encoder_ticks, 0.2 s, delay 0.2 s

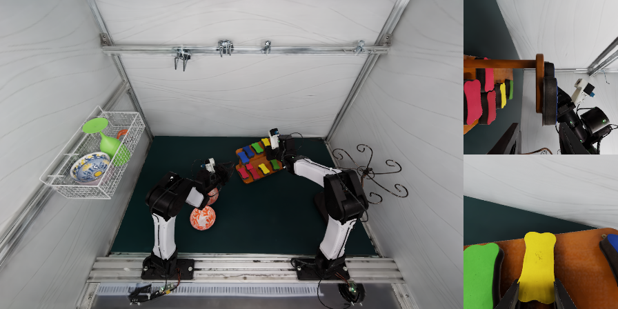R joints 18 108 73 7 -1 0, 523 -139 163, 83 27 -48, 31 -95 -1, 30. L joints -24 114 39 74 20 -89, 415 53 141, 71 -70 -1, -1 -2 100, 40. Camera -150 53 875, 66 0 -75, 0 -100 0
2251,3274,2873,2123,2038,2047,30,1773,3345,2496,2890,2276,1038,40

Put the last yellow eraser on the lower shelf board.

2246,3224,2864,2066,2041,2053,24,1773,3345,2496,2890,2276,1038,40
